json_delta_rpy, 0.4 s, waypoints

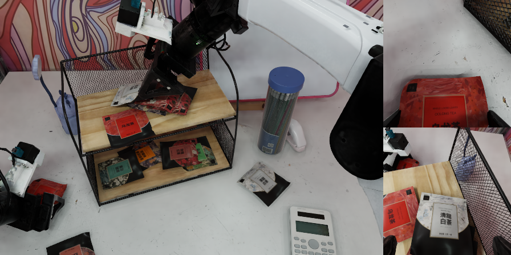R 407 74 235, 10 72 -69, 99 -1 13, 93. L 286 305 16, 66 -21 -72, -32 -95 -2, 74. Camera -65 -5 572, 70 1 -71, -1 -100 -2

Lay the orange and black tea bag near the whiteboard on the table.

{"right": {"position": {"x": -0.3, "y": -0.5, "z": -0.7}, "rotation": {"roll": 0.0, "pitch": 0.7, "yaw": 0.5}, "grip": 1.00}, "left": {"position": {"x": 5.8, "y": -3.7, "z": 3.7}, "rotation": {"roll": -0.5, "pitch": -3.0, "yaw": -1.5}, "grip": 0.72}}
